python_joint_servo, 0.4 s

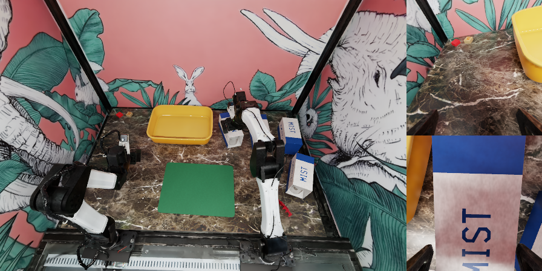R joints 12 139 131 -62 -3 -6, 540 -176 97, 32 12 -94, 32 -95 -1, 95. L joints -1 91 23 45 -17 8, 385 342 88, 88 27 -40, 19 -96 -23, 95. Camera -106 -73 878, 60 5 -80, 8 -100 0
right.servo_j([0.215, 2.432, 2.293, -1.085, -0.057, -0.104])
right.gripper.move(0.095)
left.servo_j([-0.012, 1.597, 0.393, 0.788, -0.297, 0.135])
left.gripper.move(0.095)

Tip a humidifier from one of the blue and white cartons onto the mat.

right.servo_j([0.219, 2.474, 2.314, -1.033, -0.046, -0.087])
